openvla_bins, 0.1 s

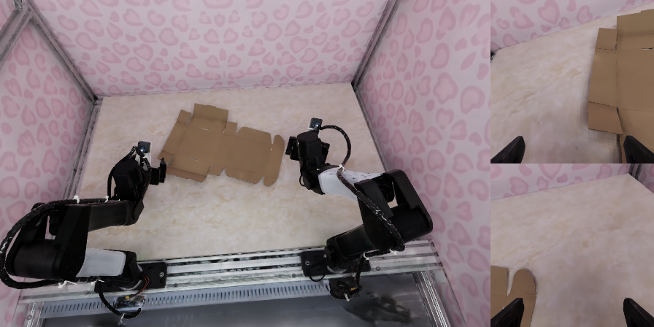R 211 -75 920, 14 -50 86, 98 19 -5, 86. L -326 -13 899, -5 -58 82, 97 15 17, 85. Camera 857, 0 -50 -86

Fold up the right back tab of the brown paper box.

121 127 127 123 125 135 223 136 129 128 125 124 141 224
